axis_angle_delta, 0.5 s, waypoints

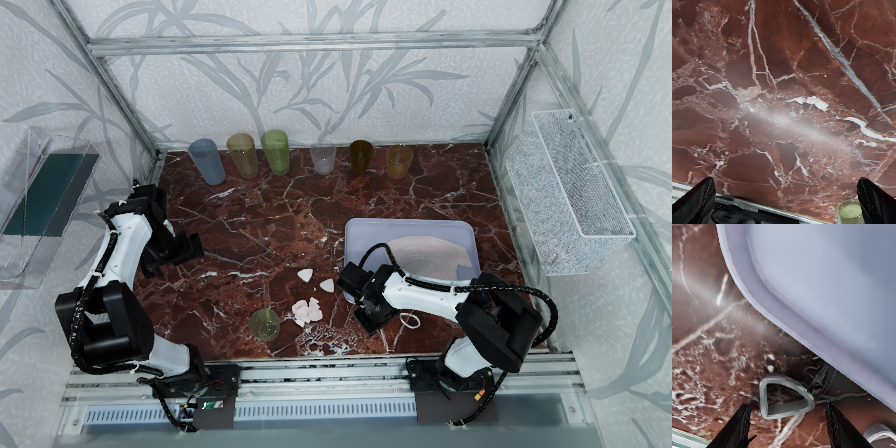R 133 -134 20, -2 -2 -100, 57 -82 0, 51. L 256 352 125, -1 0 -100, 43 -90 0, 94. Camera -132 -36 963, 51 0 -86, -2 -100 -1

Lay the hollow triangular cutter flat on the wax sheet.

right position: 0.1 0.1 -1.0; rotation: 0.66 -0.53 0.54 0.9; gripper: 5.2
left position: 0.0 0.0 0.0; gripper: 9.5
